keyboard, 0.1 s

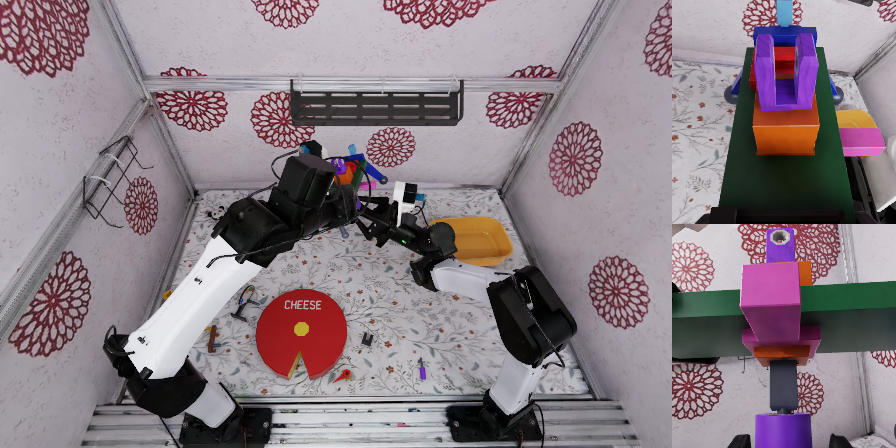R 47 539 494, -88 -39 26, 23 14 96, 37. L 7 470 449, 40 52 76, 90 -38 -21, 60. Camera 885, 0 77 64, 100 0 0

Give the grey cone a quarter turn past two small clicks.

R> d1 L> s1 x12
